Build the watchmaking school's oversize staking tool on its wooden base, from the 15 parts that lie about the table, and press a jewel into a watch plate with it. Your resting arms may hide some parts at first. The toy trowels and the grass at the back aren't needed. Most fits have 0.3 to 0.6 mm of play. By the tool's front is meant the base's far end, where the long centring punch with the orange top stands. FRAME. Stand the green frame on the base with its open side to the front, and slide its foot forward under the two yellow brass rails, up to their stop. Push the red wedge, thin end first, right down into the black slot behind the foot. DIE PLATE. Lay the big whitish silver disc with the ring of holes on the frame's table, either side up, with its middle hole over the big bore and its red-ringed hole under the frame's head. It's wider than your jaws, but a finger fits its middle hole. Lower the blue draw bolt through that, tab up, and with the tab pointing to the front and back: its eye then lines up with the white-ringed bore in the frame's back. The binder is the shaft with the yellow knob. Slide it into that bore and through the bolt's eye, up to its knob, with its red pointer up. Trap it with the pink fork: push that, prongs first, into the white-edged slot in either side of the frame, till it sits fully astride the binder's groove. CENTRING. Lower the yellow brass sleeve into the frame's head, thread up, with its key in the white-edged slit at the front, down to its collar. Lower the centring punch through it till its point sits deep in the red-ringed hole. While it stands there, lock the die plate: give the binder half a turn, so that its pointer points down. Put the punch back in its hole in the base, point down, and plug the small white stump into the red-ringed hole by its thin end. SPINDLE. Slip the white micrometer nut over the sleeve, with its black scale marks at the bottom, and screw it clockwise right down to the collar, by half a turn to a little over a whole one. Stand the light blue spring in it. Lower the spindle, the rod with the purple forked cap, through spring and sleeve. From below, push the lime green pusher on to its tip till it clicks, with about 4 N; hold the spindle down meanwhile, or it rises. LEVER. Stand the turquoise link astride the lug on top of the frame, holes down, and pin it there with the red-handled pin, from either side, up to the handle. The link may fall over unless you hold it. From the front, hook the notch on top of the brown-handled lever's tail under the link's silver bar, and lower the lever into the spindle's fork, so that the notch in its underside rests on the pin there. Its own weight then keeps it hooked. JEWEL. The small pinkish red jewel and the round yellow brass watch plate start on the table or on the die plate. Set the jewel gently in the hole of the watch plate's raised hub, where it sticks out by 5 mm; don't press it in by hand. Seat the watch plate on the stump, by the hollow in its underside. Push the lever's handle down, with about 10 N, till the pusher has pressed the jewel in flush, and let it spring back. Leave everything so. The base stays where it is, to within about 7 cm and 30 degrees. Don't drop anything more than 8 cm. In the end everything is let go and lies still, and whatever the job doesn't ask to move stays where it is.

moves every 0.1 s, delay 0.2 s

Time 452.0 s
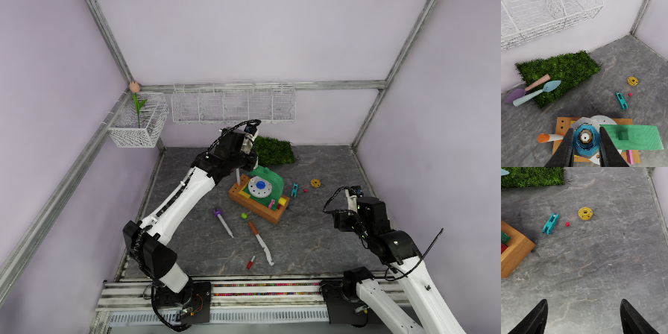C551 R580670337495571570600502506066 L502642381544556570585498448022

L501500501
L500502501
L500503501
L500505501
L501506500
L501506500
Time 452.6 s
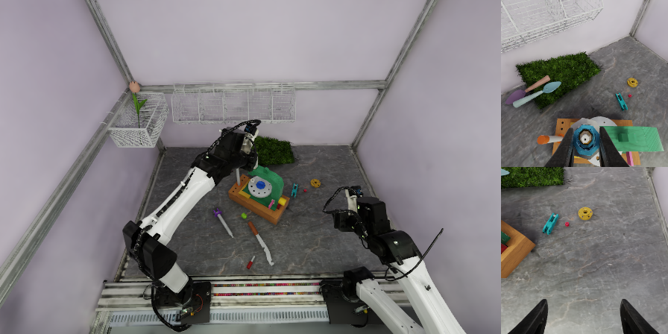C551 R580670337495571570600502506066 L502642381544555570585498448022

L500506500
L500505501
L500504501
L501503500
